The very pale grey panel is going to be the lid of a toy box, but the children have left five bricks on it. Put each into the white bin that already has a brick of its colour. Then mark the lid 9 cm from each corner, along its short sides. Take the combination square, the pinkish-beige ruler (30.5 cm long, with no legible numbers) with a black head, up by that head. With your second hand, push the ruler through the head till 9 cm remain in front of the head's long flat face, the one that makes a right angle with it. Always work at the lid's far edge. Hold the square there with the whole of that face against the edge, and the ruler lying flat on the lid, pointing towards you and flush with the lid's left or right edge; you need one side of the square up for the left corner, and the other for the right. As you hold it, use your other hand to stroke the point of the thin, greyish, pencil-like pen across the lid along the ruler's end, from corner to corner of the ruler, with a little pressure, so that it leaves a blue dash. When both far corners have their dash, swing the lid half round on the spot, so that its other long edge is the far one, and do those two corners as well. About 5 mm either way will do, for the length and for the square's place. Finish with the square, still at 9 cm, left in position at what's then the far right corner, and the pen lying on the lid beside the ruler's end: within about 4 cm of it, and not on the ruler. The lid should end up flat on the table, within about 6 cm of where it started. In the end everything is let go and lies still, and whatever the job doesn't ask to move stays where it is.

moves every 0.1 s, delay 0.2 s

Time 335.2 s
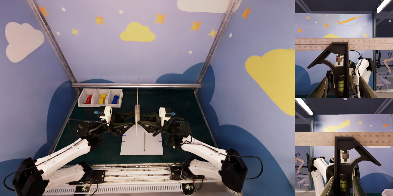C549 R494618322413452498497501600027 L489616322589455500500500400051

L503496506500497499500
L502496506500497499500
L501496505500497499500
L500496504500497499500
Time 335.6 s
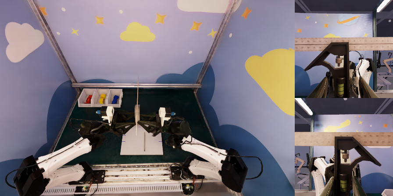C549 R494618322413452498497501600027 L490616322589455500500500400051

L500495504
L500496503
L500497502
hold
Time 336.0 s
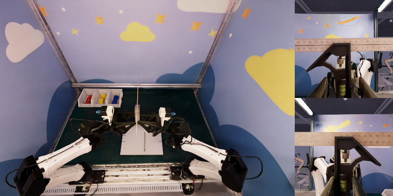C549 R494618322413452498497501600027 L490615323589454502502500400051

hold
hold
hold
hold
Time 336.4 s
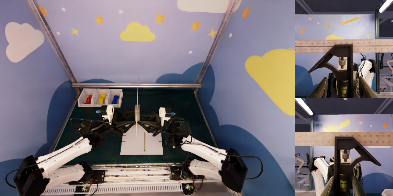C549 R494618322413452498497501600027 L491615324589454503503499400051

L500499499500500500460
L500499499500500500460
L500499499500500500466
L499500500500500500472
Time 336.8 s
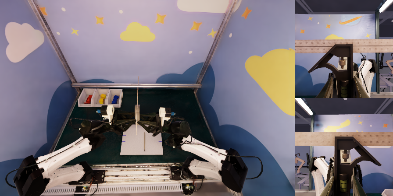C549 R494618323413452499498501600027 L491615323589454503503499400028

L499500500500500500472
L499500500500500500472
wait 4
R500500499500500500527
R500500499500500500527
R500500500500500500524
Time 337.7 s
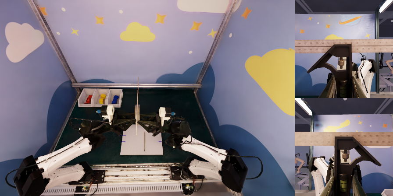C549 R494618323413451499498501600029 L491615323589454503503499400028

R496508504497500497500 L497494497503500497490
R496507504497500497500 L497494496503500497490
R496507503497500497500 L497494496503500497490
R496507503497500497500 L497494497503500497490
R496507503497500497500 L497494497503500497490
R511507504497500497500 L497494497502500497490
R525507504497500497500 L497495497502500497490
R537509503497501497500 L497495497502500498490
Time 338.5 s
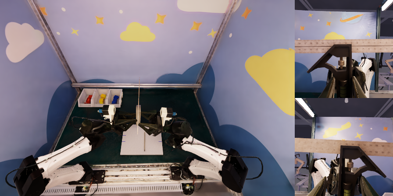C549 R495616322414450498498499600053 L491617324590456503502497400028

R539515500496499495500 L497495498502500498490
R522532501490502490481 L499500511502500504490
R507545503485505486481 L501507524502500510490
R493556507481509483489 L504512536501500516490
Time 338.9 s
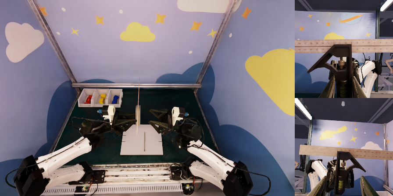C549 R510615324415448505508497600045 L491617323590456502501498400028

R487562516479514482500 L506513541500500519490
R483567525477519481500 L507515538500501521490
R483573530476522479500 L507519535501502522490
R486573529477524478500 L507523535501502523490
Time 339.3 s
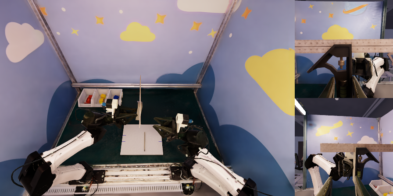C549 R510624320412456517515507599035 L492621336595470504503499400028

R489572528479525478500 L508527536500502523490
R491572527480525478500 L508530536499501523490
R493571526482526479500 L507532534499501524490
R496568524483526480500 L506534532499502524490
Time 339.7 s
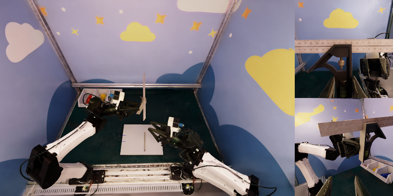C549 R506639324412476540535522591035 L494627348599490503503500400028

R498565522484526480500 L505536529499502524490
R499563521485526480500 L504538526499503523490
R500561519485525481500 L504541522498503523490
R501558517485525483500 L503540519498504523490
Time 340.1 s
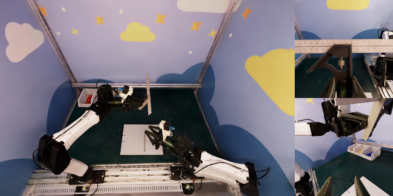C549 R504655328420499560558526577035 L498636361599512505505501400028

R502554516485525485500 L503539517498504522490
R503549514485524487500 L503537513498505521490
R503543513486524489500 L503536509498505520490
R503542511486524490500 L505535504498506518490
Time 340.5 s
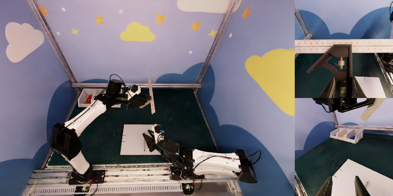C549 R502673332438523575578521558035 L500650373594535508507502400028

R502544510486523490500 L506533502497507517490
R503546509486523490500 L509532499497507516490
R504548508485523489500 L511530498496508515490
R505541505487520491500 L510530497496507514490
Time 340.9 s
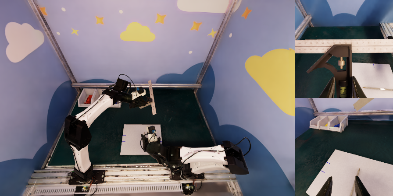C549 R501683335457538582590516540035 L501662380585552509508504400028

R507536503489517492500 L510530496495506514490
R511531502491514492500 L509531495495506513490
R511530502492513492500 L510531494495505513490
R510528502493512492500 L511532493494505512490
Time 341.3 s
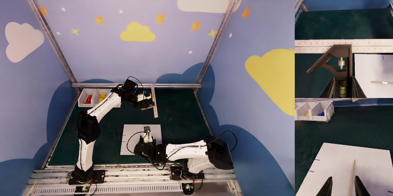C549 R499694337477551583597512520035 L506677386573568508506506400028

R510526501494510492500 L511532492494505512490
R510524502495509492500 L511531491494505511490
R511523503495509492500 L510531490494504511490
R511524503495509492500 L510531488493504511490
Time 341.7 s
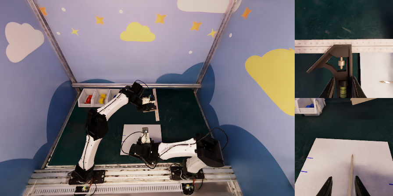C549 R499699337485556581599509512035 L509689388564577508504506400028

R511524503495509492500 L510532487493504511490
R511524503495507493500 L510530486493504510490
R511522503496505493500 L508527485493503509490
R512520502496504494500 L505519484493503507490
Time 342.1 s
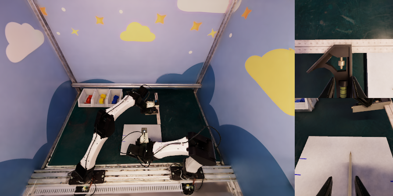C549 R498704338492559580600506505035 L514702390554584508503507400028

R510520502496503495500 L501512480493502504490
R509521502496503495500 L498506477493502502490
R508521502496503495500 L497504475492502500490
R508519500496502496500 L497496477493502499490
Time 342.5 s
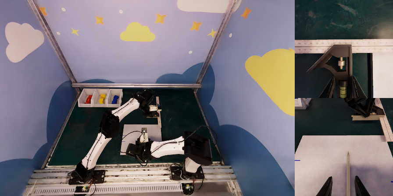C549 R499707340496560580600503502035 L517713389546588507501507400028

R507517500496502496500 L499485480495502497490
R507516500497501497500 L500481482497502497490
R507518500496501496500 L498483481496502497490
R508519499496501496500 L498486480496502498490
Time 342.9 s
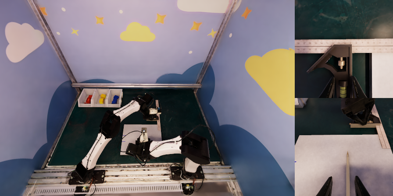C549 R499708341498560580600503501035 L516718387545589505501505400028

R509520499496501495500 L498488478495502498490
R510520498496501494500 L498489478495502499490
R510519498496501494500 L499489478494502499490
R511517498496501494500 L499490478494503500490
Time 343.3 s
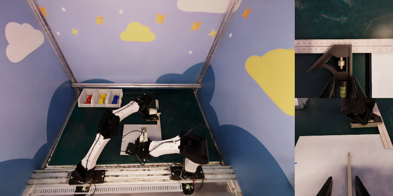C549 R499709342497560580600504500035 L516718387547588507502506400028

R511516498496501495500 L499490478494503500490
R510515498496501495500 L499490478494503500490
R510515497496501495500 L499490479494503500490
R510514497496500495500 L499490479493503500490
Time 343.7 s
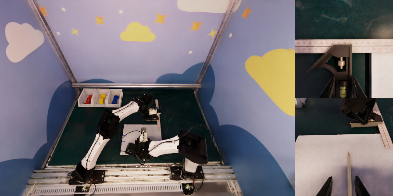C549 R499710342498560580600503500035 L516718387547588507503507400028

R509511497497500496500 L498490480494503500490
R507506498498500497500 L497490483494503500490
R503502499 L496490488495502500490
L497489494497501499490
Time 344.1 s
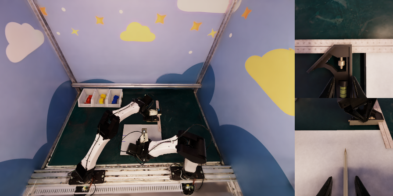C549 R501713341500563578600500500035 L516718383546589504501504400028

L500488498499501497490
L502488502500500497490
L502491503
L501497504
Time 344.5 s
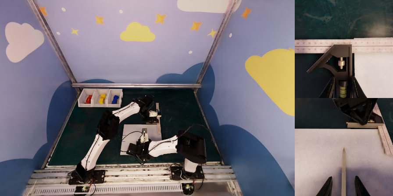C549 R501714341501563577600499500035 L516717380545589500499500400028

L500500504
L500500505
L500500505
L501501503
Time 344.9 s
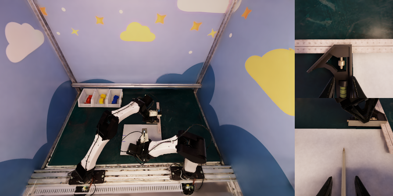C549 R501714341501563577600499500035 L516715380547588500499500400028

L500503501
L500505500
L500505499
L500505499
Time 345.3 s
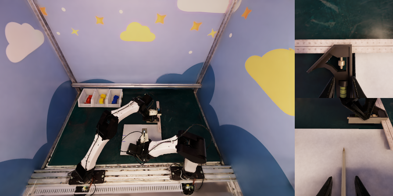C549 R501714341501563577600499500035 L516714381547588501499501400028

L500505500
R500505504 L500507498
R500509508 L500509497
R500512510 L500511496
R499512507 L500513494
R497510504 L500514493
R496508503 L500512492
R496508502 L501510493
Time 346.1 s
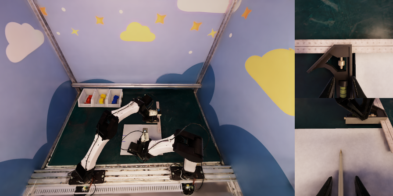C549 R503718344503563578600499498035 L516717380547588500499501400028

R496509501 L502507494
R497509500 L502505494501499499490
R497507500 L501503495
R498505499 L500503495
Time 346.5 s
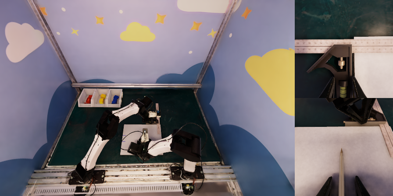C549 R502720344502562578600499498035 L515719379547588500500500400028

R499505499 L500503495
R500505498 L499503495
R500505498 L499503495
R500505498 L499503495
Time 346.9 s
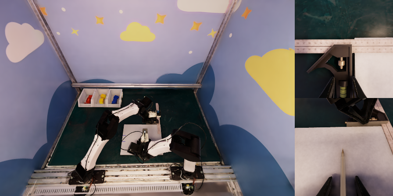C549 R502720344502562578600500498035 L516719380548588501500500400028

R500505498 L499503495
R500505498 L499503496
R500505498 L498502497
R501505498 L498502498
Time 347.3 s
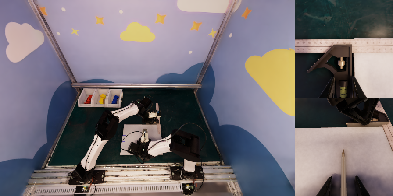C549 R501720345501562579600500499035 L516719379549587501501501400028

R501505498 L497502499
R501505498 L497502499
R501505498 L497502500
R501504498 L497502500
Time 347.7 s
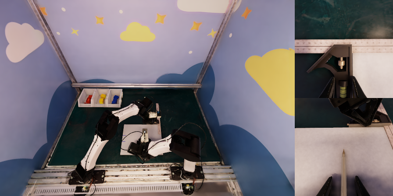C549 R501720345501561579600500499035 L516719378548587501501501400028

R501504498 L497502500
R501505498 L497502499
R501504498 L497502499
R501504498 L497502500
R501505498498499499465 L497502500
R501504498498499499465 L497502500
R503505498498500499486 L497502500
R503504497498500498493 L498502499
